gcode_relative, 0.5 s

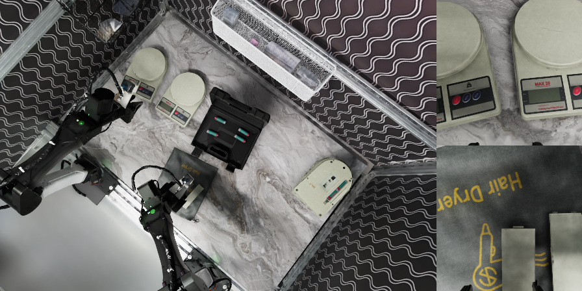R 185 -13 62, 46 1 -89, -6 -100 -5, 38. L 336 321 152, 70 1 -71, 1 -100 0, 35. Camera 309 -103 1096, 10 8 -99, 64 -77 0

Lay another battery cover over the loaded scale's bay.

T1 G91 G1 X8.2 Y-6.0 Z-17.1 A-1.2 B0.3 C-0.3 S38.8
T2 G91 G1 X0.0 Y0.0 Z0.0 A0.0 B0.0 C0.0 S35.2
